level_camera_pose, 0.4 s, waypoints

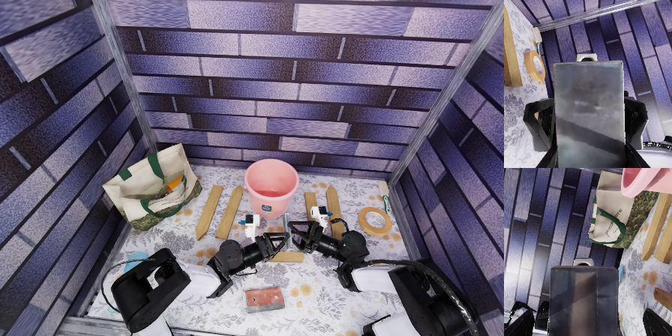R 126 681 398, -91 -9 41, 1 97 22, 86. L 104 684 368, 90 -9 42, 1 -97 -24, 51. Camera 885, 0 71 70, 100 -1 0
R531670349409491541501597522086 L526671342590491542501403476051

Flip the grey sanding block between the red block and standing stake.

R529668350409490540500597524086 L526671342590491542501403475032
